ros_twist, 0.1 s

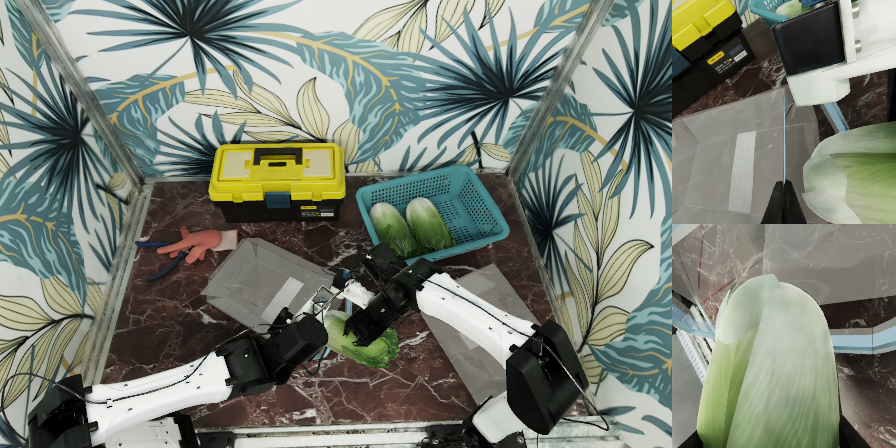R 201 -52 132, -17 52 -84, 68 -55 -48, 64. L 230 39 179, 75 -29 -60, -53 -80 -28, 1. Camera -97 2 996, 56 -2 -83, -3 -100 1

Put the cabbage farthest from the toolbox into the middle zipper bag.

right_twist: {linear: {x: 0.029, y: 0.046, z: -0.102}, angular: {x: 0.11, y: -0.18, z: -0.19}}
right_gripper: {position: 0.059}
left_twist: {linear: {x: -0.008, y: -0.005, z: -0.001}, angular: {x: -0.03, y: 0.01, z: -0.02}}
left_gripper: {position: 0.000}
